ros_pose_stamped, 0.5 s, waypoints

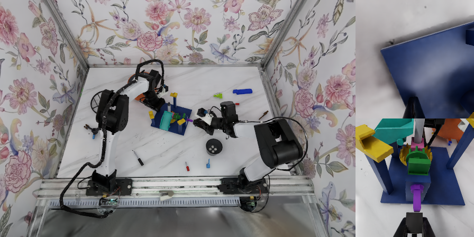R 296 -101 67, 31 81 -50, 95 -32 8, 17. L 403 100 23, -4 -21 -98, -55 -81 20, 0. Camera -159 4 903, 50 -1 -87, -1 -100 0
right_pose: {position: {x: 0.2962, y: -0.1013, z: 0.0667}, orientation: {x: -0.691, y: -0.521, z: -0.425, w: 0.264}}
right_gripper: {position: 0.0166}
left_pose: {position: {x: 0.4031, y: 0.1002, z: 0.0228}, orientation: {x: 0.952, y: -0.286, z: 0.010, w: 0.109}}
left_gripper: {position: 0.0000}

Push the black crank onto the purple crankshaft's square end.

right_pose: {position: {x: 0.2986, y: -0.0965, z: 0.0657}, orientation: {x: -0.696, y: -0.518, z: -0.424, w: 0.260}}
right_gripper: {position: 0.0000}
left_pose: {position: {x: 0.4042, y: 0.1007, z: -0.0072}, orientation: {x: 0.952, y: -0.286, z: 0.000, w: 0.104}}
